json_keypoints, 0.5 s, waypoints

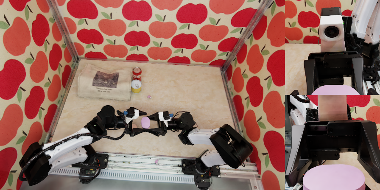R 141 4 208, -11 99 10, 99 11 0, 58. L 141 16 235, 11 -99 -10, -99 -11 -2, 77. Camera -182 24 974, 54 1 -84, 6 -100 2
{"right": {"points": [154.0, -114.2, 196.1, 101.9, 0.1, 208.1, 179.5, 8.8, 207.9]}, "left": {"points": [126.9, 135.1, 246.8, 92.6, 11.0, 234.0, 188.8, 21.9, 236.3]}}

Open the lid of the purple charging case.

{"right": {"points": [154.3, -114.3, 196.3, 108.7, 0.7, 208.2, 173.1, 8.0, 208.0]}, "left": {"points": [126.2, 134.7, 246.8, 96.9, 11.1, 234.1, 183.2, 21.0, 236.1]}}
